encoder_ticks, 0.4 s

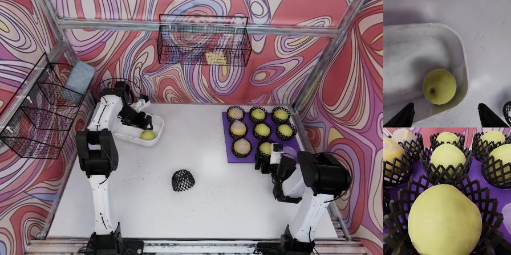R joints -5 115 22 70 -7 -2, 399 -320 23, 92 3 -39, 3 -100 -1, 94. L joints 2 130 121 -70 22 24, 485 258 121, 18 -37 -91, -42 -87 27, 79. Camera -121 54 886, 62 -2 -78, 1 -100 3
1986,3355,2297,2840,1966,2028,94,2071,3526,3422,1246,2300,2325,79

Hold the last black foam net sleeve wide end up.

1970,3059,2211,2575,1930,1999,95,2077,3561,3455,1223,2261,2291,80
